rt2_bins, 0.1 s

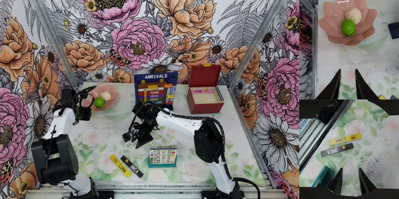R 235 111 99, -28 46 -84, 84 54 2, 38. L 384 382 143, 53 -5 -85, -11 -99 -1, 29. Camera -140 58 887, 65 -2 -76, -1 -100 2

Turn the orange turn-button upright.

0 146 116 136 127 106 115 148 128 128 128 128 128 128 171
